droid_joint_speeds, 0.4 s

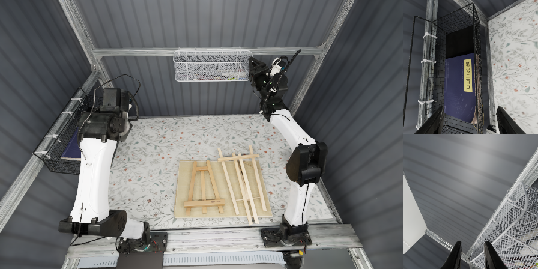R joints 8 115 110 28 -10 74, 596 -182 485, 88 32 36, 43 -20 -88, 26. L joints -6 83 117 -84 -37 23, 305 376 407, 57 54 -62, -3 -74 -67, 58. Camera -130 55 876, 64 -1 -77, -3 -100 -1

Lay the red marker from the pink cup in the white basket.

[-0.02, -0.13, -0.18, 0.02, -0.02, -0.01, 0.71, 0.00, 0.00, 0.00, 0.00, 0.00, 0.00, 0.37]
